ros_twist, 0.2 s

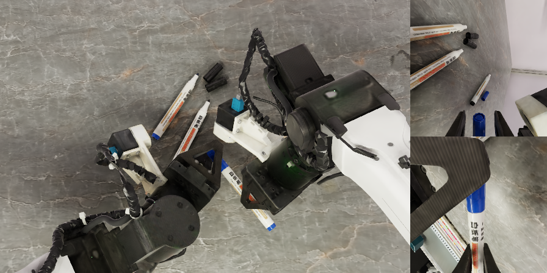R 234 -61 85, -36 38 -85, 60 -61 -52, 13. L 286 4 84, 78 -40 -48, 35 -36 86, 32. Camera 163 -5 751, 22 2 -98, 11 -99 0

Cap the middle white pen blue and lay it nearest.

right_twist: {linear: {x: 0.004, y: 0.001, z: 0.002}, angular: {x: 0.00, y: 0.00, z: 0.00}}
right_gripper: {position: 0.000}
left_twist: {linear: {x: -0.013, y: 0.002, z: 0.007}, angular: {x: -0.01, y: 0.01, z: -0.02}}
left_gripper: {position: 0.033}
